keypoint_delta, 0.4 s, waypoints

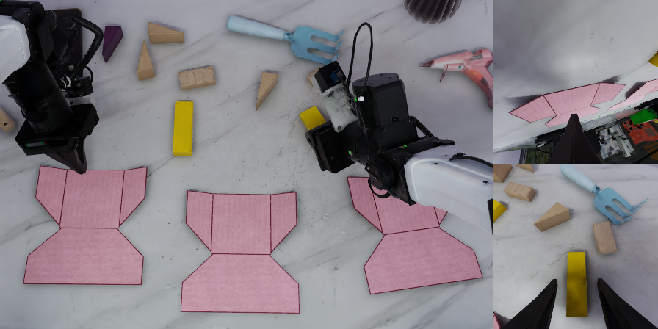R 143 816 401, -32 76 56, 87 0 50, 55. L -233 803 330, 24 89 -39, 96 -26 0, 0. Camera 850, 2 92 38, 100 -2 0

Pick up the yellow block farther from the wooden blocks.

R499516501497505493505505498 L500500499500501501500501501
